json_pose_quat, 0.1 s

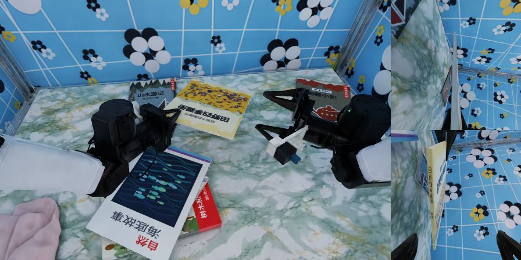R 395 -175 151, 59 81 -2, 8 -4 100, 93. L 436 33 129, 75 -62 -23, 19 -12 97, 6. Camera 21 3 542, 65 -2 -76, -7 -100 -3
{"right": {"position": [0.395, -0.175, 0.151], "rotation": [0.186, 0.251, 0.667, 0.677], "gripper": 0.093}, "left": {"position": [0.436, 0.033, 0.129], "rotation": [0.566, 0.703, 0.345, 0.259], "gripper": 0.006}}

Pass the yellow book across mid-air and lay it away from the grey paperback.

{"right": {"position": [0.409, -0.159, 0.137], "rotation": [0.144, 0.274, 0.661, 0.683]}, "left": {"position": [0.438, 0.033, 0.161], "rotation": [0.603, 0.672, 0.327, 0.279], "gripper": 0.000}}
